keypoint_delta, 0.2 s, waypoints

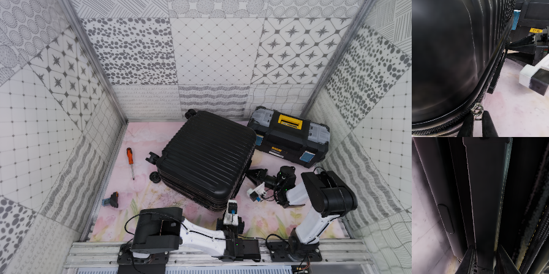R 207 819 426, -81 25 53, -22 -97 13, 22. L 101 786 251, 10 33 94, 99 0 -11, 8. Camera 895, 0 78 62, 100 0 0

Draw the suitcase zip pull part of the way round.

R501500503498478506508521501 L516503508472495506484494501
